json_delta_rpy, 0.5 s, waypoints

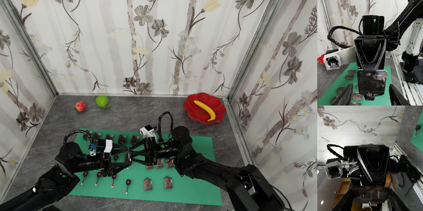R 208 41 262, -20 98 -1, -1 -1 -100, 51. L 202 60 253, 21 -98 -1, -98 -21 1, 57. Camera -99 -41 874, 67 -1 -74, 3 -100 4

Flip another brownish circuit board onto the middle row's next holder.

{"right": {"position": {"x": 0.5, "y": 0.0, "z": 0.0}, "rotation": {"roll": 0.0, "pitch": -0.1, "yaw": -0.1}, "grip": 0.43}, "left": {"position": {"x": -0.4, "y": -0.1, "z": -0.1}, "grip": 0.25}}
